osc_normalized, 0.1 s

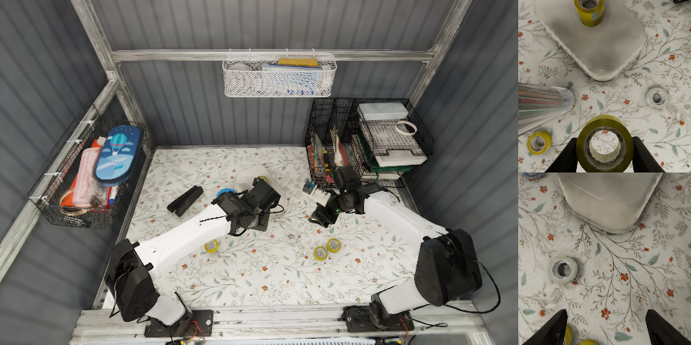R 314 -145 116, 28 44 -85, 85 -53 0, 70. L 267 67 171, 47 -13 -87, -26 -97 0, 48. Camera -133 62 889, 63 -1 -77, -2 -100 0

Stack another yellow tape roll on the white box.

[-0.043, -0.051, -0.020, 0.003, 0.000, 0.034, -0.56, 0.074, -0.049, 0.002, 0.000, -0.001, -0.006, 0.91]
